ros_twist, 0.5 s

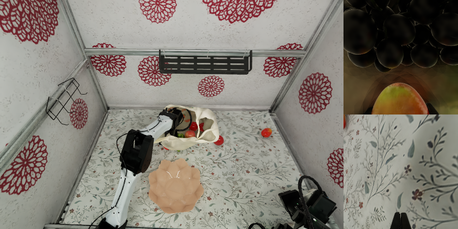R 173 -394 59, 68 -18 -71, -71 -42 -57, 0. L 452 131 23, 14 13 -98, 16 -98 -11, 50. Camera -96 73 818, 70 3 -71, 4 -100 -1

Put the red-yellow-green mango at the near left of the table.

right_twist: {linear: {x: 0.000, y: 0.000, z: 0.000}, angular: {x: 0.00, y: 0.00, z: 0.00}}
right_gripper: {position: 0.000}
left_twist: {linear: {x: 0.005, y: -0.030, z: 0.094}, angular: {x: -0.01, y: 0.00, z: 0.01}}
left_gripper: {position: 0.009}
